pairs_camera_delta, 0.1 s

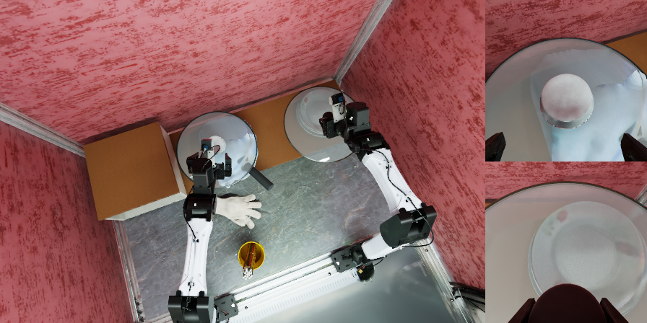R 323 -160 932, -19 -44 88, 95 -30 6, 48. L -109 -20 872, 2 -61 79, 100 2 -1, 97. Camera 1064, -1 -26 -97

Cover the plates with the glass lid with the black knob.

R: position x=+8 y=-38 z=+0 rotation rx=-0.5 ry=+0.1 rz=+4.0 grip=-45 | L: rotation rx=-0.1 ry=+0.0 rz=+0.0 grip=+1
